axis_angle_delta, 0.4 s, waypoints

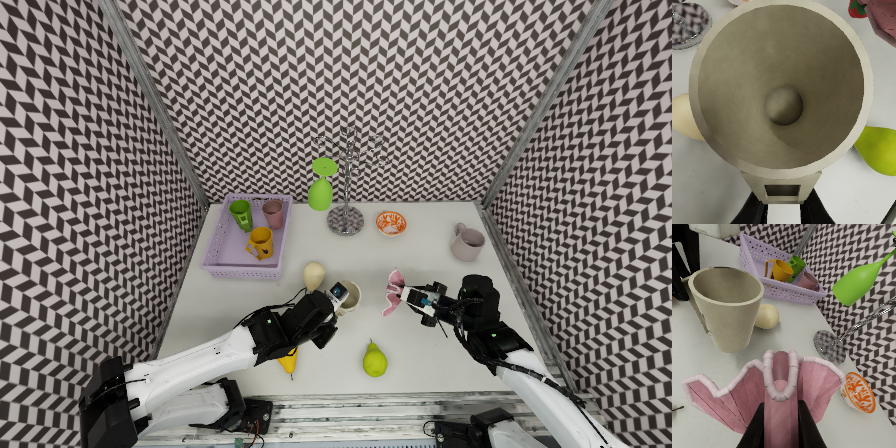R 275 -103 208, 49 79 -38, 82 -27 50, 18. L 220 77 147, 54 -39 -74, -63 -77 -5, 23. Camera -69 44 879, 63 5 -77, 9 -100 1

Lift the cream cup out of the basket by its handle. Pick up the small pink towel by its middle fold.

right position: -1.8 0.2 -1.4; rotation: -0.27 0.64 0.72 7.1; gripper: 0.0
left position: -0.7 0.7 -6.0; rotation: 0.14 0.49 0.86 27.9; gripper: 0.0
